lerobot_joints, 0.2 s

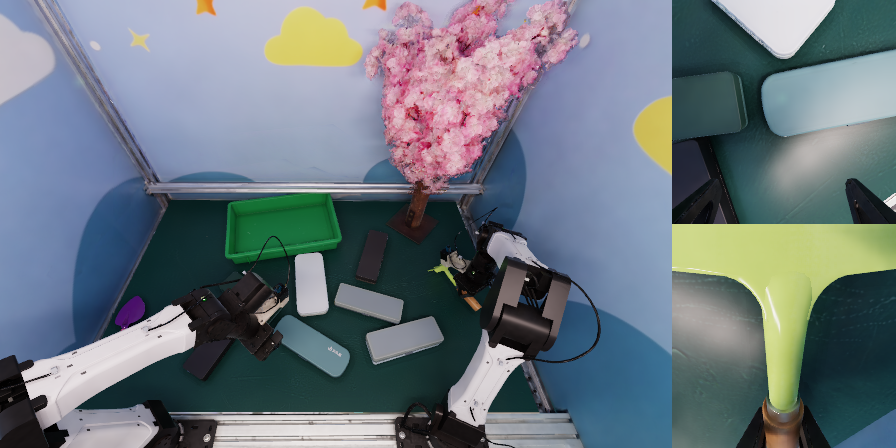R joints -21 116 86 -62 2 -54, 340 -451 34, -4 -1 -100, 52 -86 -2, 23. L joints -44 78 54 -48 0 -3, 204 106 95, 23 -21 -95, -66 -75 1, 91. Camera -58 -57 808, 65 -2 -76, -1 -100 1
{"right_j1.pos": -20.7, "right_j2.pos": 116.0, "right_j3.pos": 86.3, "right_j4.pos": -61.6, "right_j5.pos": 1.6, "right_j6.pos": -54.4, "right_grip.pos": 25, "left_j1.pos": -43.6, "left_j2.pos": 77.7, "left_j3.pos": 53.7, "left_j4.pos": -47.6, "left_j5.pos": 0.0, "left_j6.pos": -2.8, "left_grip.pos": 99}

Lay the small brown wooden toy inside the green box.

{"right_j1.pos": -20.8, "right_j2.pos": 115.7, "right_j3.pos": 85.8, "right_j4.pos": -61.0, "right_j5.pos": 2.2, "right_j6.pos": -53.4, "right_grip.pos": 0, "left_j1.pos": -39.2, "left_j2.pos": 72.8, "left_j3.pos": 50.5, "left_j4.pos": -52.0, "left_j5.pos": -0.2, "left_j6.pos": -0.4, "left_grip.pos": 100}
